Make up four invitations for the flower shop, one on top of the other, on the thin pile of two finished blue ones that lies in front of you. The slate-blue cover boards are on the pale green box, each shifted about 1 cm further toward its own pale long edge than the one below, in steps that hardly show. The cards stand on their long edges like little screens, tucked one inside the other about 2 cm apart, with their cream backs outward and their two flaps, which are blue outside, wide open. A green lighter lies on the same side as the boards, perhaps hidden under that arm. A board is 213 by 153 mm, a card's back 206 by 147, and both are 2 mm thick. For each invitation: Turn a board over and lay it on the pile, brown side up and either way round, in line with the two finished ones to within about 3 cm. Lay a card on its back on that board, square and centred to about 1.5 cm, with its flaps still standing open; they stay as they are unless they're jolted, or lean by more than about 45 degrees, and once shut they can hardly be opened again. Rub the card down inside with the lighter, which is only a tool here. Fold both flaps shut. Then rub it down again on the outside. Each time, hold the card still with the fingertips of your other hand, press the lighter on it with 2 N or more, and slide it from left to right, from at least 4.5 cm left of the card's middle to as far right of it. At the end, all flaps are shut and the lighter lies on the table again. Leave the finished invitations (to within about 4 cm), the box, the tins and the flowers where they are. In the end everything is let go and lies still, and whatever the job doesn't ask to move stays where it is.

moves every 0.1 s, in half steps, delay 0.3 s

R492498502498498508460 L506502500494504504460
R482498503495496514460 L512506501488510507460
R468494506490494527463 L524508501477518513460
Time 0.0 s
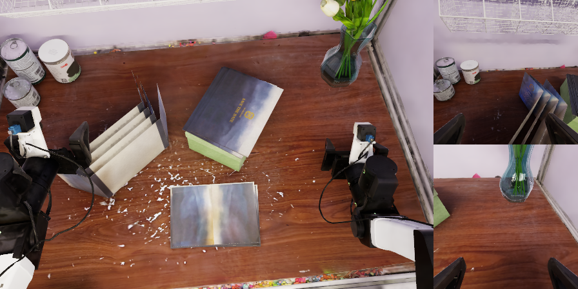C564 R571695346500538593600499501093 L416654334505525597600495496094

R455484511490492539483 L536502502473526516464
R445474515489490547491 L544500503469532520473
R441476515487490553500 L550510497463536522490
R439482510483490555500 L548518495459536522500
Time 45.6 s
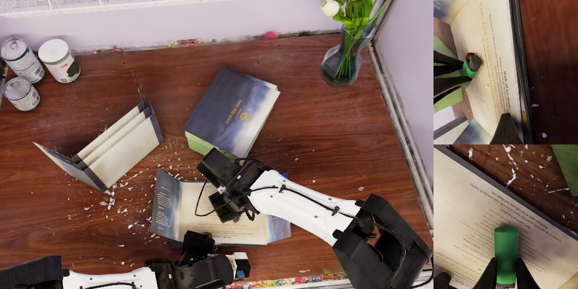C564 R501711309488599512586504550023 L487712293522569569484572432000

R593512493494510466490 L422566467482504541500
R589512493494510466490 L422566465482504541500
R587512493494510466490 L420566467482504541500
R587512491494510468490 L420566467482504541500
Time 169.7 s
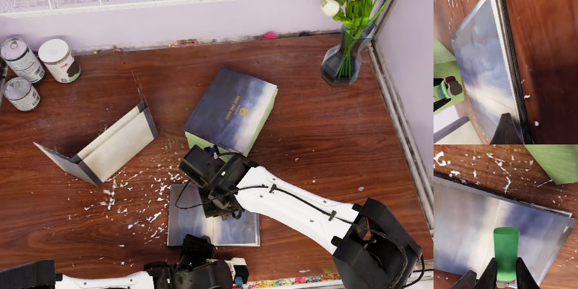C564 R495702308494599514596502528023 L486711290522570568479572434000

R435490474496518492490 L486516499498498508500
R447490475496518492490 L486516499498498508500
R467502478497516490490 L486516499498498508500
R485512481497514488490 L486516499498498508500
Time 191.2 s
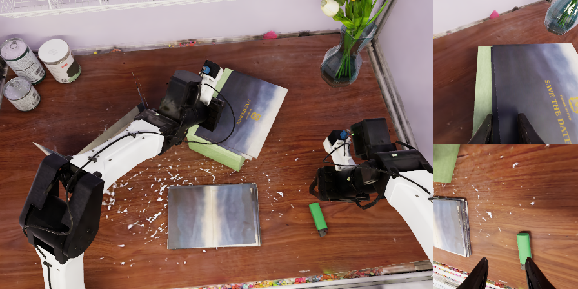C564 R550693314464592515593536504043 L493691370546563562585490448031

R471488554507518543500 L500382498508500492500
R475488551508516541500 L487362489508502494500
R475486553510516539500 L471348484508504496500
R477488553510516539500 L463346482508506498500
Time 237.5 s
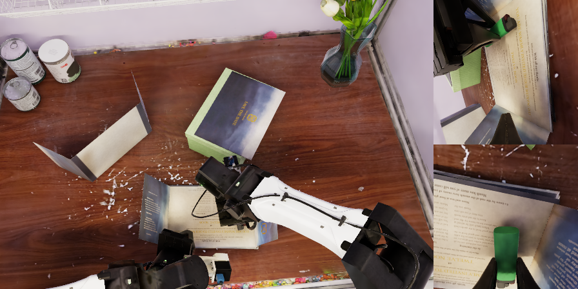C564 R506708304499599512598498519023 L477693290524568570484573434000

L465420512501494486500
L451412517503492484500
L473416514505496480500
L471432514507498482500
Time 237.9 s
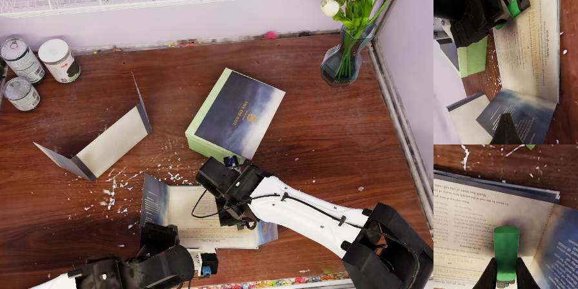C564 R506708304499599512598498519023 L469685291519571568485571431000

L461450518509500485500
L446454525511498485500
L467460518511502485500
L481486521513504489500
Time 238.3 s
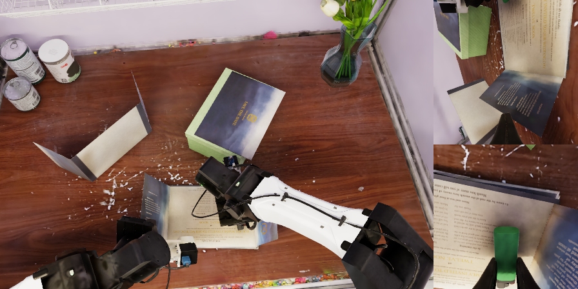C564 R506708304499599512598498519023 L458680293514572568490569429000

L490510527515506489500
L498506528515506487500
L540492530521510481500
L586476533528516474500
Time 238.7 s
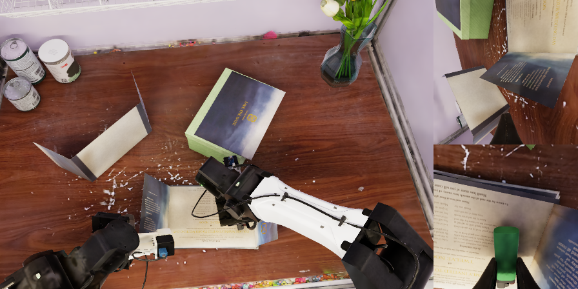C564 R506708304499599512598498519023 L447681294510572569493569428000

L614470531530518470500
L622462529528514470500
L614444531528508468500
R500498502 L616438529528506464500
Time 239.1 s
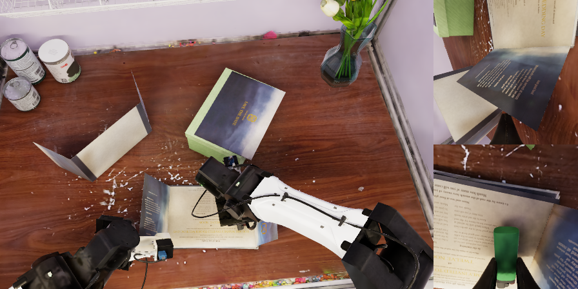C564 R506708304499599512598498519023 L447690294510574567488567427000

R502494506502500500490 L621436525526506463500
R502494506 L615428525526504459500
R504478508506500500490 L617436523524506459500
R503460510508498500490 L619446519522506459500
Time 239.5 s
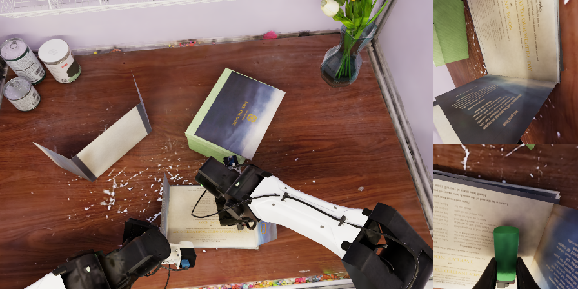C564 R506708304499599512598498519023 L459696294514574566479567429000

R503460510508498500490 L605446516520504461500
R503430510510496503490 L601448512518504461500
R501404510512494505490 L602448510516502459500
R502394508512492507490 L598450508516502461500
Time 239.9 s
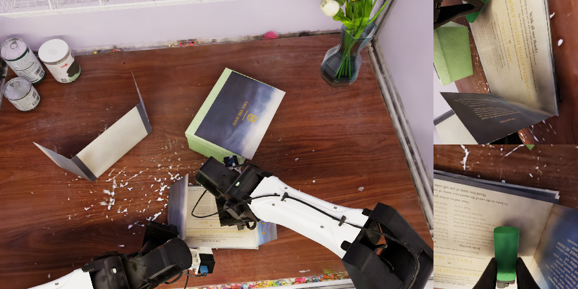C564 R506708304500599512598498519023 L469699293519572567475569432000

R506384506514492507490 L592454505514502463500
R512384501512490505490 L588450505514500463500
R518384497510490503490 L586454503512498463500
R516406497510492503490 L578448507512498463500
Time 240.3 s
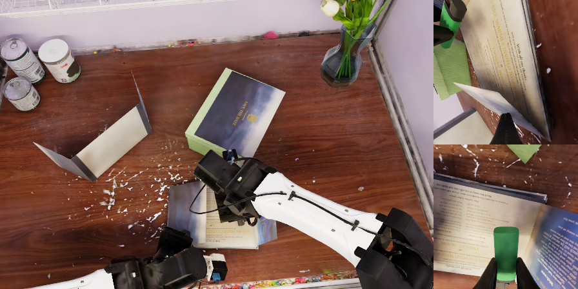C564 R506699305499599515598498521023 L476703291522571567473570434000

R537414492508492502490 L574450508512496463500
R557420489508492502490 L572452508512496463500
R559422491508492502490 L570456506512496467500
R575438492506494504490 L564458508510498467500
